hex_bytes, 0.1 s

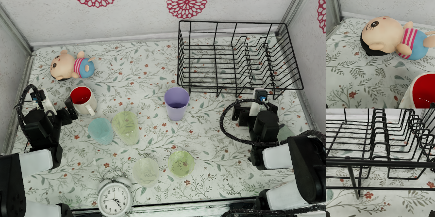R 302 758 420, 9 33 94, 99 -7 -7, 93. L -392 731 411, -19 33 93, 97 -7 23, 93. Camera 835, -2 88 47, 100 2 0

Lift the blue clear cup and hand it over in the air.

8008008008008008000007F68507907B8745854000
